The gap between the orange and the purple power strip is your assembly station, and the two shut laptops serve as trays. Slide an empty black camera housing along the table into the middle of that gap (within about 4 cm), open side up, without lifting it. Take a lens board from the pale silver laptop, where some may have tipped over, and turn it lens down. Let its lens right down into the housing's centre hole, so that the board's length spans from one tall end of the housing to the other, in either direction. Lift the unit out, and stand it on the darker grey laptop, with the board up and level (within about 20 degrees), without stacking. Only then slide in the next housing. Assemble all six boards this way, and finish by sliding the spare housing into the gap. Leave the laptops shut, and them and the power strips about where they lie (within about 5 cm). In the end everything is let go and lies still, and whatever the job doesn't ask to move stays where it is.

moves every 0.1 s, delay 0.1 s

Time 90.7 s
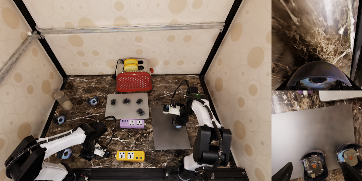C552 R550700352463592515518491598086 L428722308482597487471482406072

R483482503505506514500 L562500549514498480500
R482480503506508517500 L566499552513498482500
R486483502505507514500 L556499545511498484500
R487483503504506513500 L547499537509497486500
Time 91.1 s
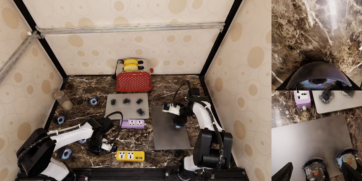C552 R546697352453586520525491596087 L439723317488599491470488405072

R485481505505506514500 L544498529507497489500
R482479504506508518500 L550497528504498492500
R483479503506508517500 L548497525504498493500
R482476504507508518500 L549497519503498493500
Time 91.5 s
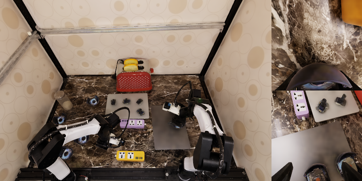C552 R543695353446580525530491595087 L448723323493600496469494405072

R481475506507509520500 L550498513502497494500
R483477506507508518500 L547498510501497495500
R483476507507508519500 L548498507501497495500
R482474508508508520500 L549498505501497495500
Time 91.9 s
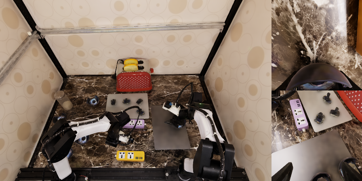C552 R539691352436569534540492591087 L462723328494600498468496405071

R484475507507508519500 L545498504501497495500
R484474507507507518500 L543498503500497495500
R486474508507506517500 L537499502500496495500
R487476507507505515500 L535499503499496496500
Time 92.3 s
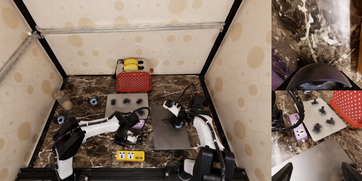C552 R535688353430558541547495588087 L473723328495600499468498405071

R488478506506504513500 L531499501499497496500
R489479506506503511500 L528499501499497496500
R488479505506503512500 L520499501499498496500
R488479504506503512500 L514499501499498496500
